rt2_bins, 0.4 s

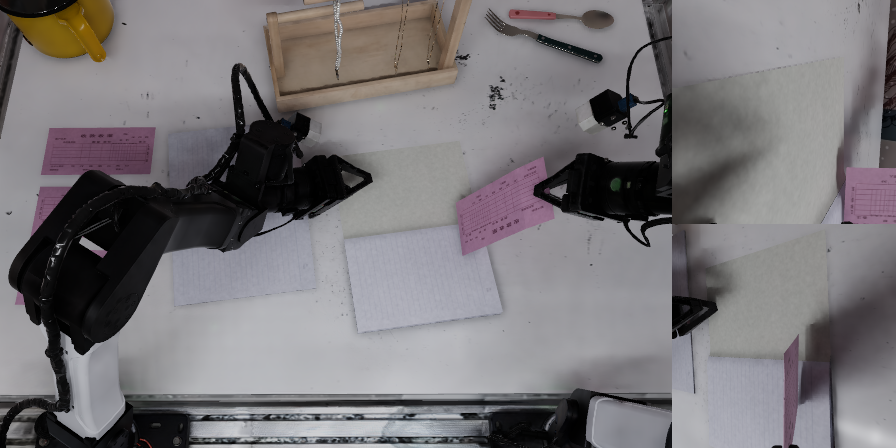R 298 -265 160, 33 56 -76, 5 -82 -57, 0. L 364 -24 32, 29 -82 -50, 0 -52 85, 49. Camera -4 -1 852, 35 1 -94, 0 -100 -1

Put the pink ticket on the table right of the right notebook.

0 196 84 123 117 132 123 255 128 128 128 128 128 128 114
